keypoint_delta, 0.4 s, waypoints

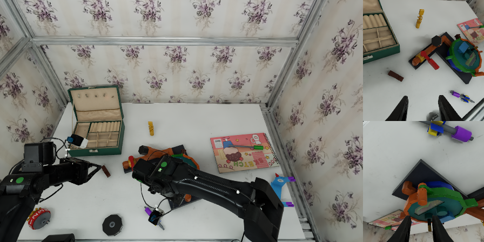R -14 734 297, 12 96 26, -87 -3 50, 28. L -296 664 357, 47 67 58, 88 -28 -39, 40. Camera 867, 1 76 65, 100 -2 0

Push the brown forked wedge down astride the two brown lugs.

R501497499502500499495499504 L458541475439515544422521486
